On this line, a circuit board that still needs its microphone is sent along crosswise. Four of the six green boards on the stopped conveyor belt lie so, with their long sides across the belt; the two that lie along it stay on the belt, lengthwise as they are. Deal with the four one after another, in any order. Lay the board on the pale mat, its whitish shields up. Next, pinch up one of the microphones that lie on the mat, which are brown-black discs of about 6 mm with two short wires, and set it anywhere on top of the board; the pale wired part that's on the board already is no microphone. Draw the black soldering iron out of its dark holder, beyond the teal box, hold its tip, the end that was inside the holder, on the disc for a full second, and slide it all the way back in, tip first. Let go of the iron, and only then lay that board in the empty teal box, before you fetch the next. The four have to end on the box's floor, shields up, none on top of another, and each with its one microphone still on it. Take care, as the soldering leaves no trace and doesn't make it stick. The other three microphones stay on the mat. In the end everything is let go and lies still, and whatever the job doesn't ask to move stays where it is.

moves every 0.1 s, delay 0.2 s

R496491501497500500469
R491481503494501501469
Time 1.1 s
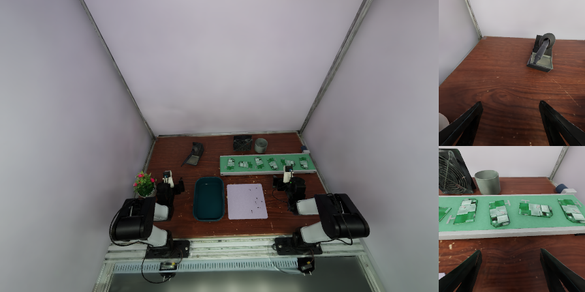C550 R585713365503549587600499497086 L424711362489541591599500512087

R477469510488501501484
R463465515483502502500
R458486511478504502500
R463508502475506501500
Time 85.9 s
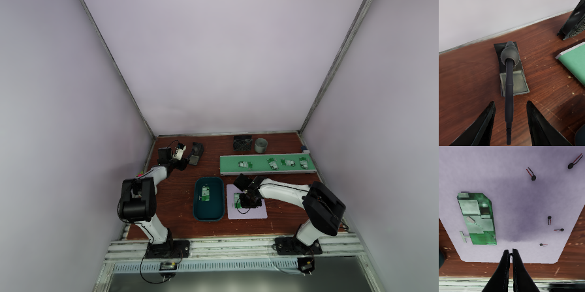C550 R528718327495600504600505501003 L440702392532564570591501458047

R476500514
R481499510
R483498509
R486500507500501501497
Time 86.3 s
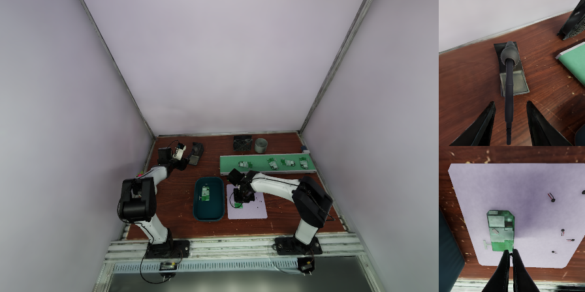C550 R521718332496600503600504502003 L440702392532564570591501458047

R487501506
R490501503
R494502501500502500497
R497504498499502499497
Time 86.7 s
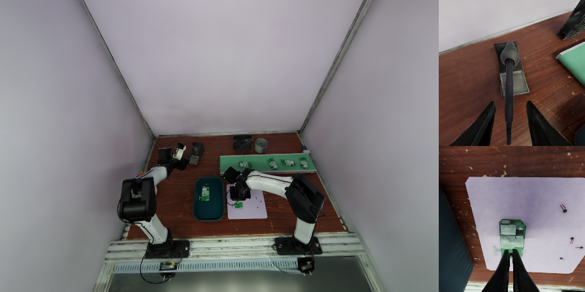C550 R518719334496600503600504503003 L440702392532564570591501458047

R498504497
R499505497498502498497
R499504497
R498504497
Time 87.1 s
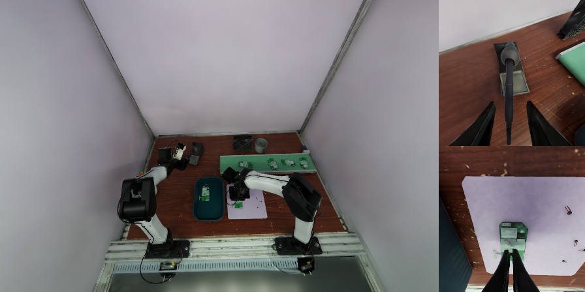C550 R518721334497600502600503502003 L440702392532564570591501458047

R498503497499501499497
R499503497
R499503497
R498501498
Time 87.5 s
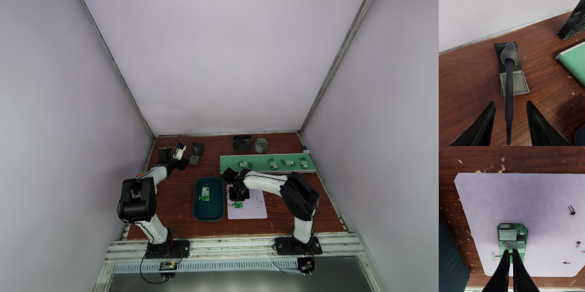C550 R519723334499600501600501502003 L440702392532564570591501458047

R498500498
R498499498
R498499498
R498499498
hold
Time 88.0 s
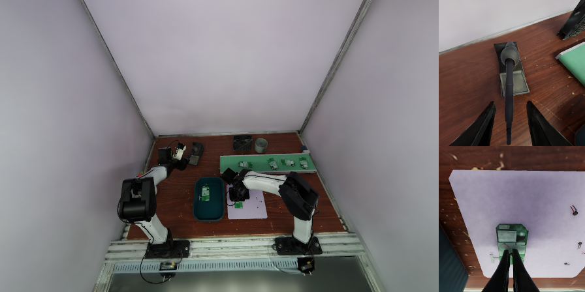C550 R518723333499600500600501503003 L440702392532564570591501458047

hold
hold
hold
R499499501500500500514 L500499500500500500485
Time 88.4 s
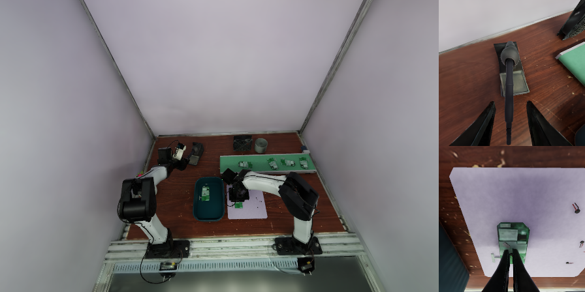C550 R518723333499600500600501502003 L440702392532564570591501458047

R500500501500500500514 L500499500500500500485
R500493500500500500511 L501504502500500500491
R501486500 L502509505
R511475498 L503516509
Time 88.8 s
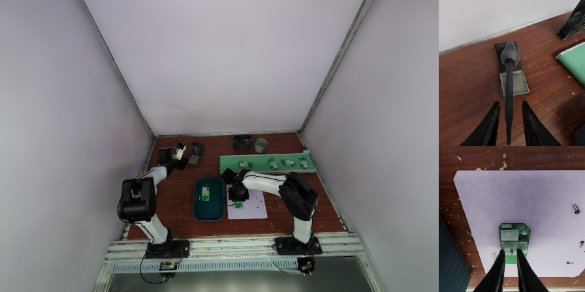C550 R518723333499600501600501501016 L440702392532564570591501458032

R522466496 L504518513
R523469495 L504511512
R533474494 L503504512503499500500
R542484492500499499500 L502498513504499500500
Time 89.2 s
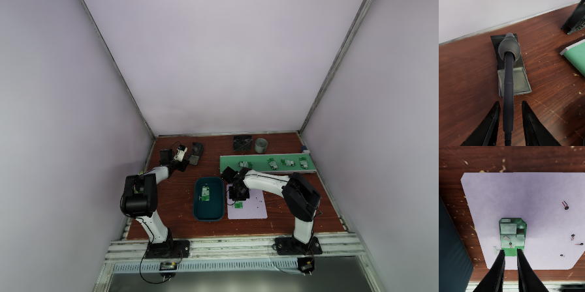C550 R519716333498600501600502501016 L441710392532567567591499458032

R547491490499498497500 L502498513504499500500
R549490490500498498500 L501497511504499500500
R547489491501497499500 L501493510504499500500
R546490491501497499500 L500490510505499500500
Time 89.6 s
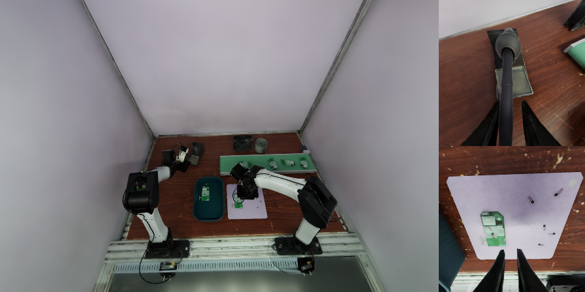C550 R531712332498600501600502499016 L441713393532567567591499458032

R545490492502496499500 L500490509504499500500
R542492492501496499500 L500491508504499500500
R540494491501496498500 L500492508503499500500
R533495492501496498500 L500492507503499500500
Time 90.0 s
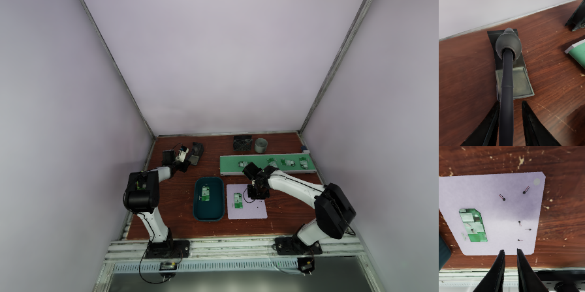C550 R544710331498600503600502498016 L441712394531566568591500458032

R528496492500495498500 L500493506
R525497493500496498500 L500496503
R523497493500496498500
R520498492500496498500
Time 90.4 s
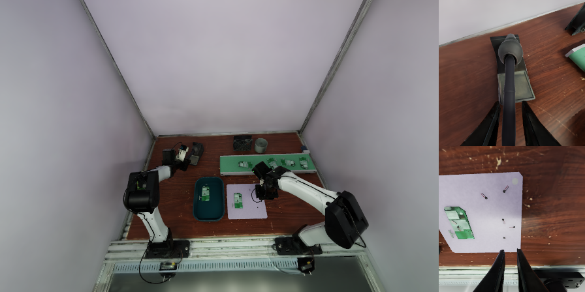C550 R551708331498600503600502498016 L441710396531564570591501459032

R517498492500497498500
R516498493500497498500
R517498493
R517498493
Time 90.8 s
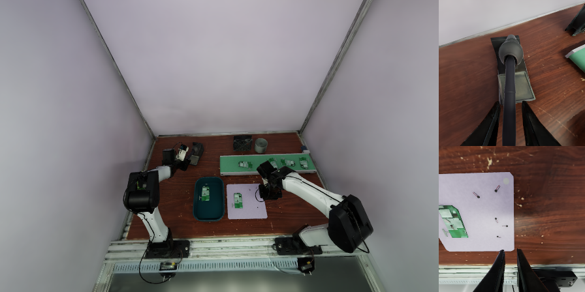C550 R555708330498600504600502500016 L441710396531564570591501459032

R515499493
R511500493
R509500494
R508500494
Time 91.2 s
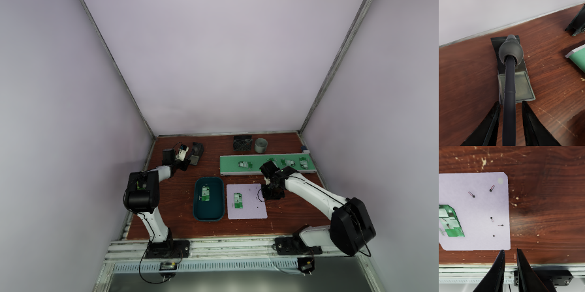C550 R557707330498600504600502500016 L441710396531564570591501459032

R508500494
R508500494
R506500496
R504500498
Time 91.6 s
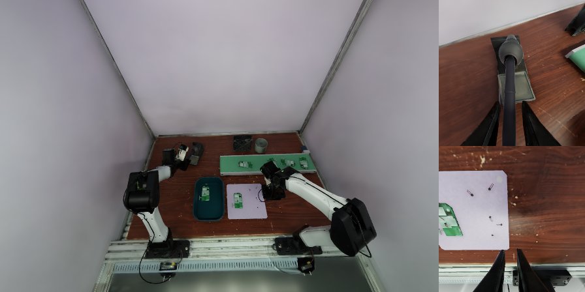C550 R558707329499600504600501501016 L441710396531564570591501459032

R502500499
hold
hold
hold
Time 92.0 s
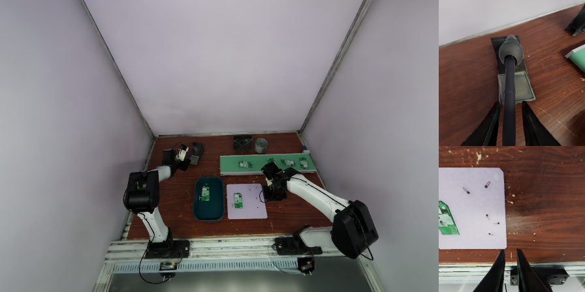C550 R559707328500600504600500502016 L441710396531564570591501459032

hold
L500500500500500500468
L500500500500500500468
L500500500500501499485
L500500500500501500485
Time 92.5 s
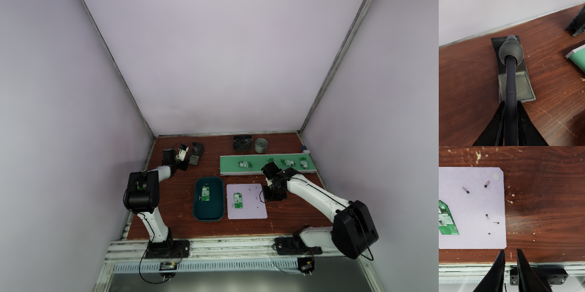C550 R559707328500600504600500502016 L441710396530564570591501459016

L500500500500501500485
L500497498497501501490
L498494496495500502490
L495492490495500502490
L492491484496500502490
L489489476497500502490
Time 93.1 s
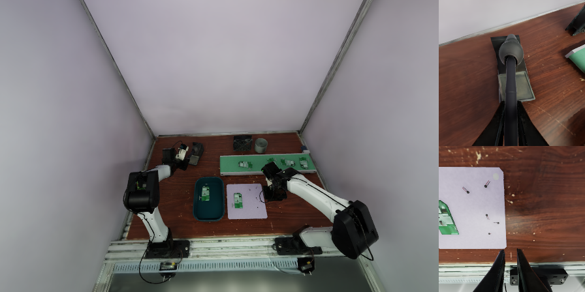C550 R559707328500600504600500502016 L441710396531567568591500459016

L487489470
L482488464
L480485461502501501490
L480482459503502500490
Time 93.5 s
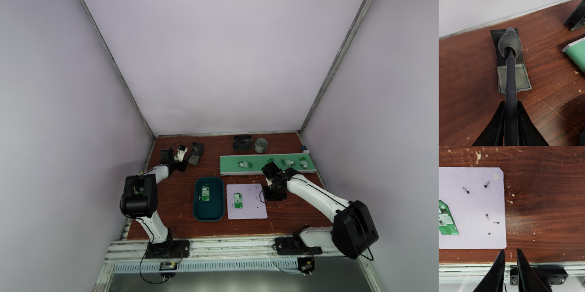C550 R559707328500600504600500502016 L438708388529570565592499460016

L481481459504503500490
L488483469504504500490
L490473469501505502490
L491463467497507503490
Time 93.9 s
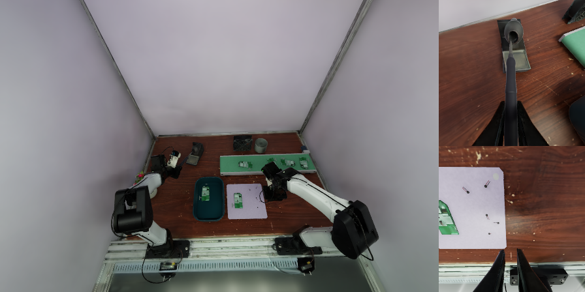C550 R559707328500600504600500502016 L431704376527570566592500462016

L501461463495508504490
L512461464495508505490
L522471464494508505490
L529483463491507505490
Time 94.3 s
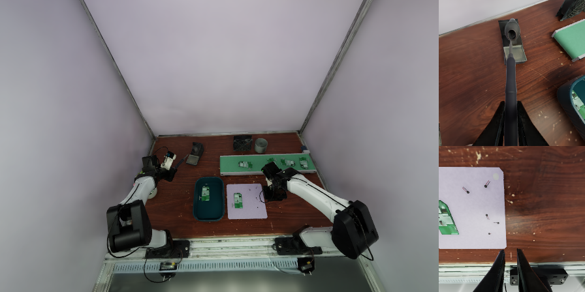C550 R559707328500600504600500502016 L429693368527573563591503458016

L530488464491506506490
L529488467492504506490
L528485469493503506490
L527483471493501506490
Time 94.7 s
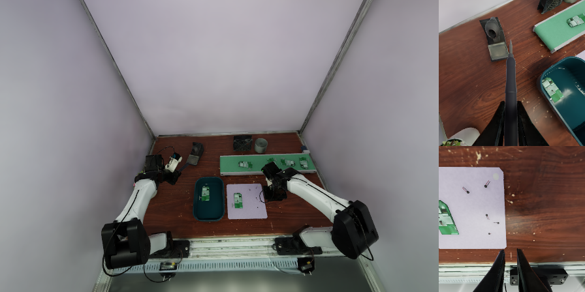C550 R559707328500600504600500502016 L441689357529579553586503449016

L526483472494500506490
L526484471494499506490
L525485470493499506490
L524485472493498506490
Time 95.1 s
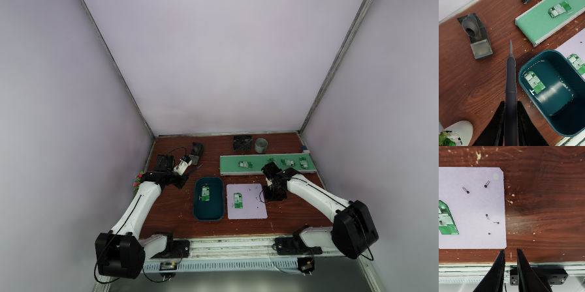C550 R559707328500600504600500502016 L452685349528585546582504443016

L524485473494498507490
L524486473494498507490
L523488474494497507490
L523490475493497507490
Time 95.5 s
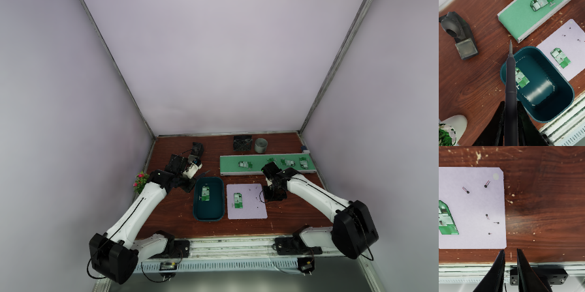C550 R559707328500600504600500502016 L464680340525589538578505437016

L523492476492496508490
L523492477493497508490
L524492477493497508490
L524493477493497508490
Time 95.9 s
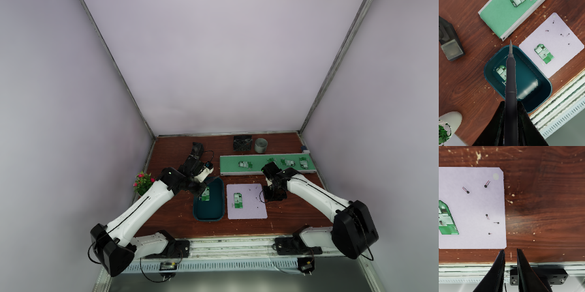C550 R559707328500600504600500502016 L476676332522593530575504433016

L523494477493497508490
L524501479493498509490
L524508480492498510490
L523512482492499510490
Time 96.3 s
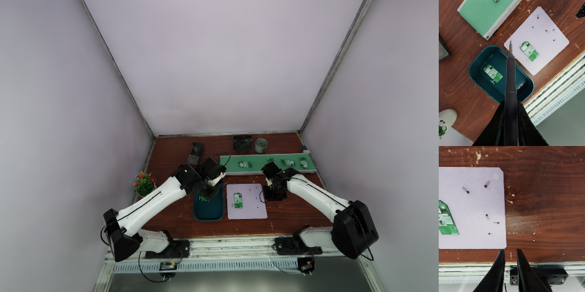C550 R559707328500600504600500502016 L488674324518596523572503430016

L520519486493499510490
L515521490494499508490
L511521493495500507490
L509518495496500506490
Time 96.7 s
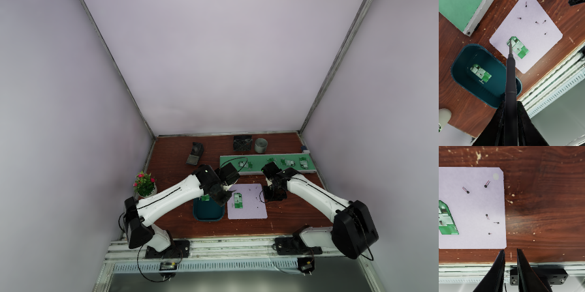C550 R559707328500600504600500502016 L498680319510598514570503428016

L509514497497500504490
L508510498498500503490
L506509499
L505507500499500502490
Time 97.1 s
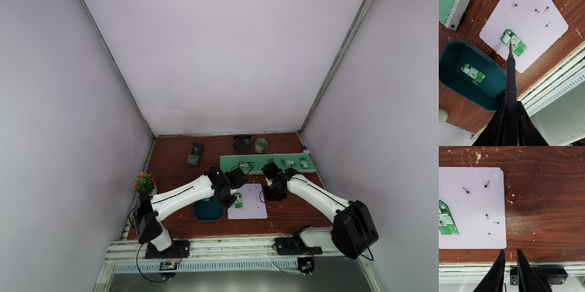C550 R559707328500600504600500502016 L501686318505599509569503427016

L504508500
L503509500498500502490
L503509499498500502490
L502508499498500503490
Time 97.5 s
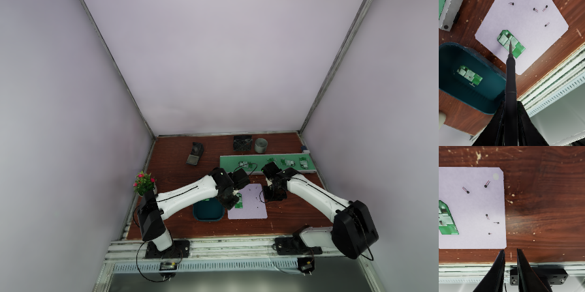C550 R559707328500600504600500502016 L503688318505600508568502427016

L500505499
L499503499
L498500499
L497500499
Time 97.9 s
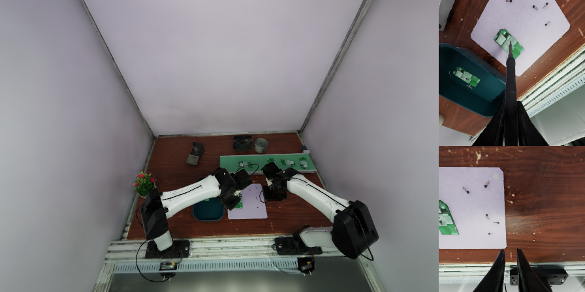C550 R559707328500600504600500502016 L504690318504600506568502427016

L497500499
L497500499
L497500499
L497500499
L497500500
L497500500
L497500500
L498501500
hold
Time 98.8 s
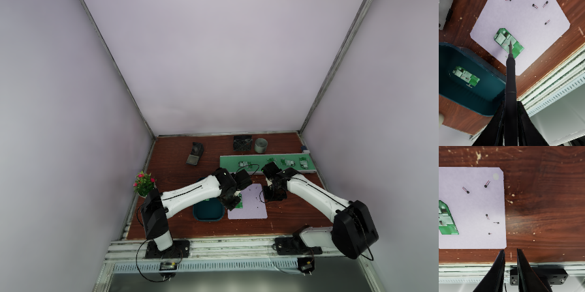C550 R559707328500600504600500502016 L504690317503600506568502427016

hold
hold
L499503500
L498506499499501502490
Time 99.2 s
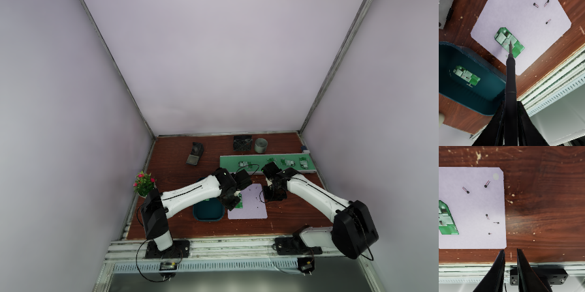C550 R559707328500600504600500502016 L504690317503600506568502427016

L498507498
L497508498
L496508497499501503490
L495508497499501503490
L495509497499501503490
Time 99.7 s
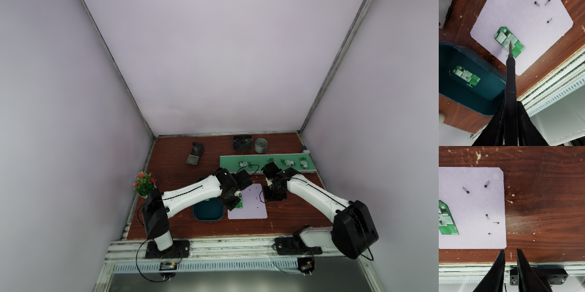C550 R559707328500600504600500502016 L503691317502600506568503427016

L495509497498500503490
L495509497498500503490
L495508497
L495507497
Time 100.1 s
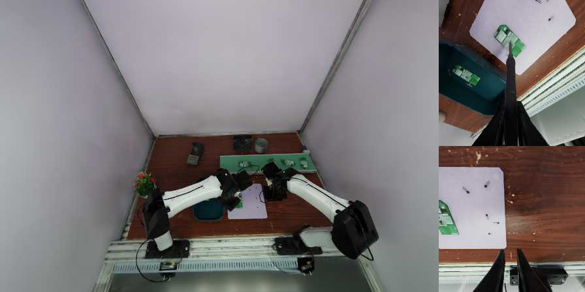C550 R559707328500600504600500502016 L503691317501600506568504427016

L495506498
L496505498
L496505498
L497504498
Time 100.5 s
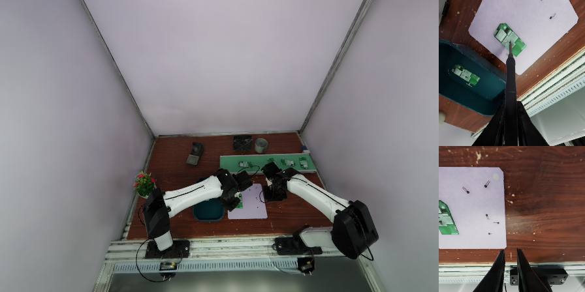C550 R559707328500600504600500502016 L503692317500600505568504427016

L498503499
hold
hold
hold
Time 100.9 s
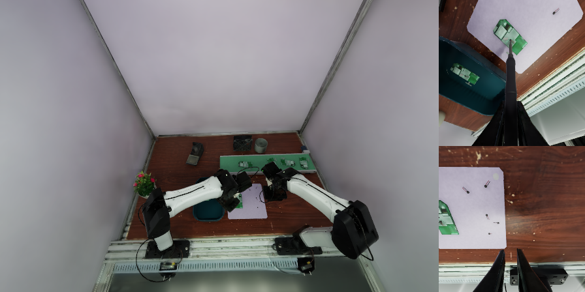C550 R559707328500600504600500502016 L502693316499600504568504427016

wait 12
R500500500500500500540 L501497500501500498490
R500500500500500500540 L503493501501500497490
R500500500500500500521 L499479499504499496490
L496465496506497494490
L496464497506497494490
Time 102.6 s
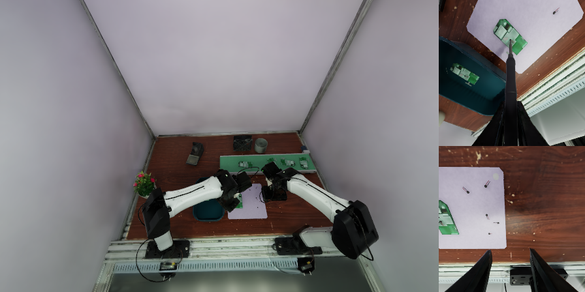C550 R559707328500600504600500502055 L502693316499600504568504427016

R502499507 L489455500510495492490
R504498514500499500500 L482451505512493491490
R506497520500498500500 L476448508514492490490
R507495531500495500500 L468457515515491490490
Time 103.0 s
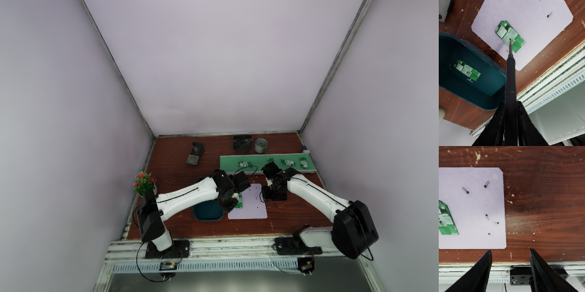C550 R560707329500600504600500500055 L500685315504600509570504429016

R509494538500493500500 L462470521515491491490
R510493543499492500500 L457482528514490493490
R506496530499493500500 L472488524512493495490
R506498528498492500500 L478491526512496494490
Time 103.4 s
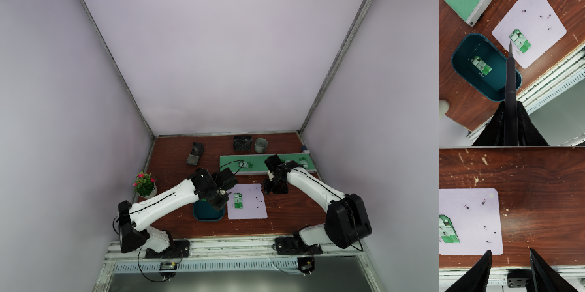C550 R564705340500600505600500501055 L488677317510598519576505436016

R508499529498492500500 L478494529513497492490
R510499539498492500500 L470497534514496491490
R508501530499494500500 L480492527512498492490
R507502529498493500500 L484490528513500491490
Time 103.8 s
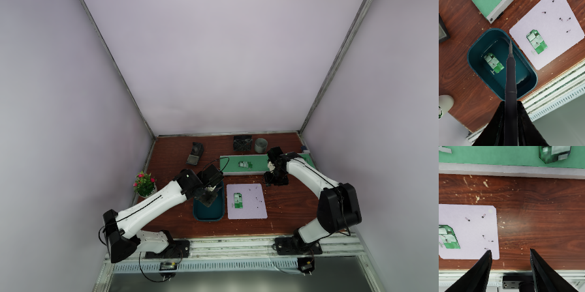C550 R567704350500600504600500505055 L477679323509596526581507442016

R508502531498492500500 L484492530513500491490
R510502540498492500500 L475496534514498490490
R509503530498494500500 L483492528513500492490
R508505528498494500500 L486490529514501491490
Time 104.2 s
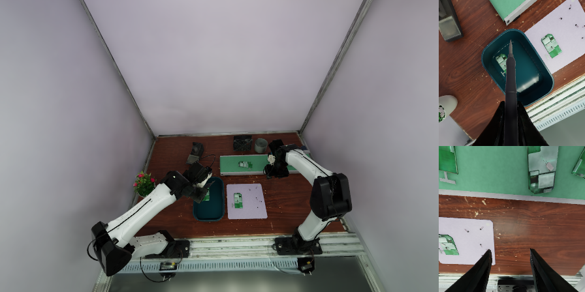C550 R569703362500600504600500509055 L467682329512594531584507447016

R508507528497493499500 L486490533515501491490
R510509537497493500500 L478494537516499490490
R509510528497494500500 L485490531515501492490
R509512526497494500500 L487488533516502492490
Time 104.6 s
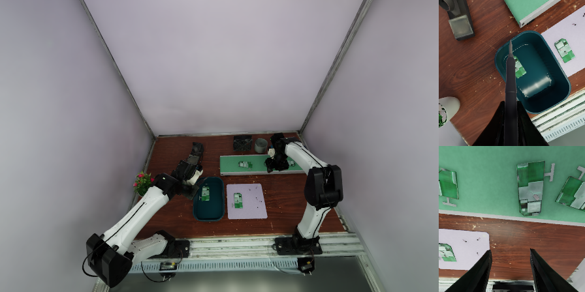C550 R572704372500600504599500513055 L458685335514592537587506452016

R509514526496493500500 L486487536517502492490
R510516535497493500500 L477490541518500491490
R508516526497494500500 L484487534517501493490
R506516518497495500500 L486486535518502493490
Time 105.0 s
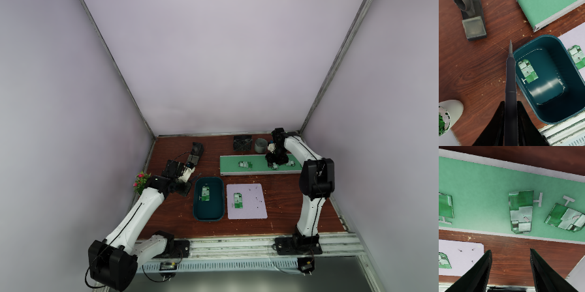C550 R575706383500600504599499517055 L450689341517589542590504456016

R504514512496495500500 L485486538518502493490
R504514516497495500500 L477490543518500493490
R503514512497496500500 L483489537516501495490
R503513505497497500500 L486491539517502495490
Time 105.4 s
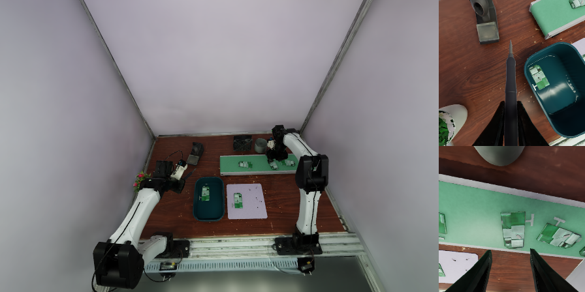C550 R577708389500600504598499520055 L442691348519585549592502460016

R501510500497497500500 L486492541519502495490
R500508500497498500500 L479497546520500494490
R500508500497498500500 L485492539518500496490
R500508500497498500500 L494491540518501497490
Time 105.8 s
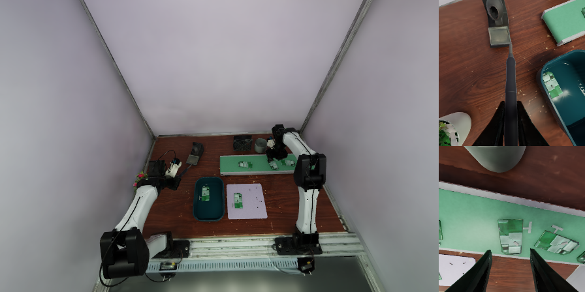C550 R577710390500600503598499521055 L435697355521581554593500464016

R500507500 L501490540518502497490
R500505499 L501494539517502497490
L501495535515501497490
L500490532515500498490
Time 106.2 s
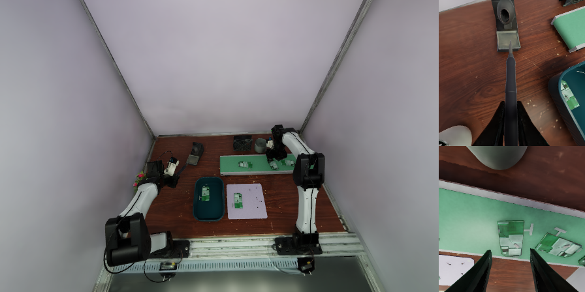C550 R577712390500600500597500523055 L433702361523578559593500464016

L500483528514500498490
L502481527513500498490
L504482525512501498490
L505483525511501499490
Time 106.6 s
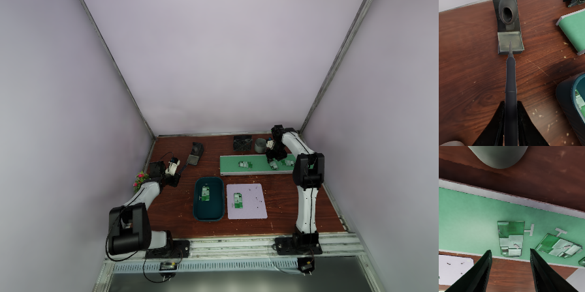C550 R577711390500600500597500523055 L432705365523576561594500465016

L505483525511501499490
L506482526511501499490
L504482527511500499490
L503480525511500499490
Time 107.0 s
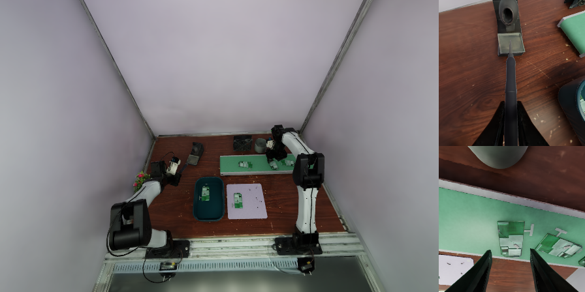C550 R577711390500600500597500523055 L434707367524576561594499465016

L501477524512500500490
L500474523512500500490
L500474522512500500490
L500475521511500500490
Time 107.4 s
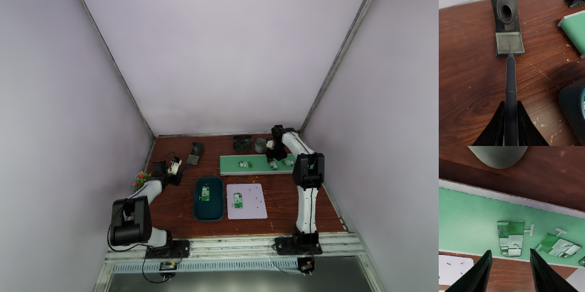C550 R577711390500600500597500523055 L434708368524575561594499465016

L500475521511500500490
L500476520510500500490
L500481516509500500490
L500489509505500500490
